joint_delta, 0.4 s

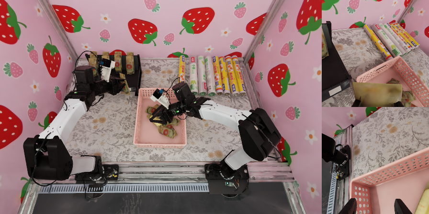R joints 41 89 53 -8 -46 -1, 218 36 159, -7 88 -47, 85 -20 -49, 49. L joints -3 74 55 -11 40 -2, 364 177 245, 62 -68 -39, -58 -73 36, 32. Camera -167 -3 889, 51 1 -86, -1 -100 -1

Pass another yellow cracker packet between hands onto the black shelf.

R556529620273720496499 L478608590497287505498
